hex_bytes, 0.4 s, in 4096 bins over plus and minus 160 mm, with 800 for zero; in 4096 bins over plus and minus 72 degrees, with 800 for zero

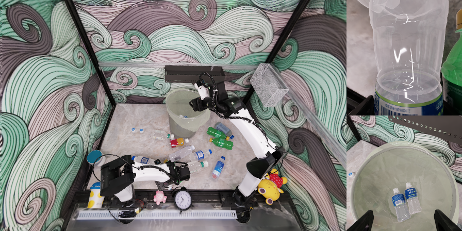R 142 544 564, -41 58 71, 87 0 50, 76. L -28 880 241, -15 97 21, 83 1 55, 76. Camera 913, 2 77 64, 100 -2 0

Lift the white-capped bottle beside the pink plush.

8008008008008008003198038037FF801804806A30
